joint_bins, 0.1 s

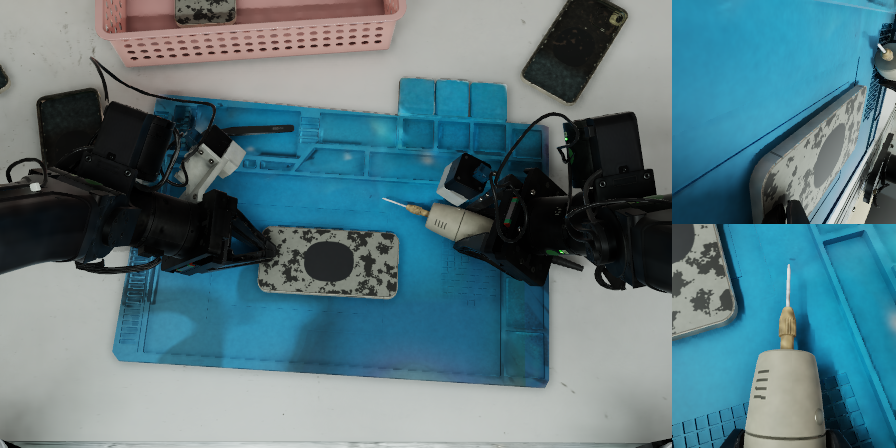R joints 10 93 35 -8 -34 -49, 274 -153 22, 23 61 -76, 93 -37 -2, 35. L joints -22 106 42 -5 50 -28, 251 68 21, -5 -79 -61, -4 -60 80, 0. Camera -5 -6 859, 32 0 -95, 0 -100 0

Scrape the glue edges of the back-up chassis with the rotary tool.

128 121 133 117 128 128 0 128 128 128 128 128 128 0
